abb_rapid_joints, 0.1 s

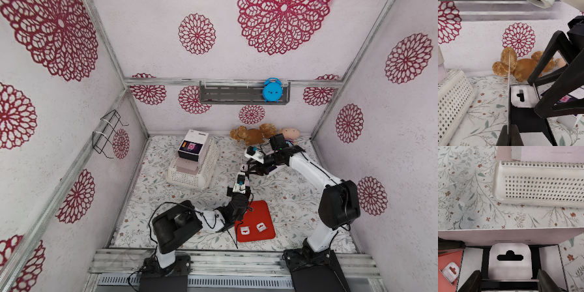R joints 14 101 82 -45 -44 -50, 365 -85 195, 15 75 -65, 98 -22 -3, 50. L joints -63 105 46 52 -52 -4, 314 -33 188, 98 -20 -6, -21 -98 -2, 2. Camera -119 87 937, 65 -3 -76, -5 -100 0
T_ROB_R: MoveAbsJ [14.3,100.8,82.1,-44.6,-44.2,-49.6], vmax, fine, tool0;
T_ROB_R: g_MoveTo 50.2;
T_ROB_L: MoveAbsJ [-63.4,104.6,45.8,52.0,-51.9,-4.5], vmax, fine, tool0;
T_ROB_L: g_MoveTo 1.9;

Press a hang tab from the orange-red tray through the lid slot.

T_ROB_R: MoveAbsJ [14.4,100.6,83.0,-45.1,-43.3,-49.5], vmax, fine, tool0;
T_ROB_R: g_MoveTo 43.7;
T_ROB_L: MoveAbsJ [-63.2,104.8,45.4,52.7,-50.7,-4.4], vmax, fine, tool0;
T_ROB_L: g_MoveTo 0.0;
